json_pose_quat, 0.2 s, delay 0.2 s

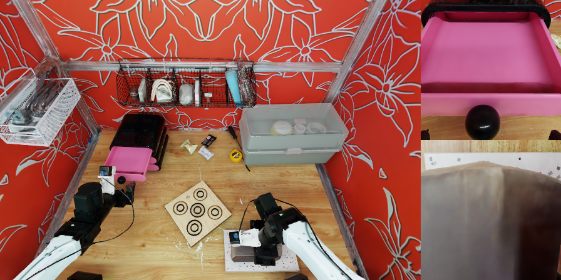R 146 -210 70, -1 23 -97, 100 2 -1, 90. L 329 278 163, 89 -4 -46, -5 -100 0, 92. Camera -74 -65 877, 66 2 -75, 2 -100 -1
{"right": {"position": [0.146, -0.210, 0.070], "rotation": [0.088, -0.696, -0.708, -0.079], "gripper": 0.090}, "left": {"position": [0.329, 0.278, 0.163], "rotation": [0.012, 0.854, -0.019, 0.520], "gripper": 0.092}}

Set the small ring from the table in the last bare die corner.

{"right": {"position": [0.147, -0.214, 0.067], "rotation": [0.080, -0.697, -0.709, -0.071], "gripper": 0.092}, "left": {"rotation": [0.013, 0.854, -0.019, 0.520]}}
